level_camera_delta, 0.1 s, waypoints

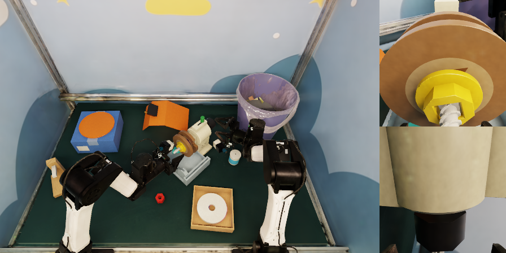R 141 760 639, -78 16 60, -11 -99 11, 77. L -43 790 520, 68 14 72, 73 2 -69, 57. Camera 882, 1 76 64, 100 -2 0

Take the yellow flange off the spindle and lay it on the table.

R500499501500499500499 L505482502507502495501
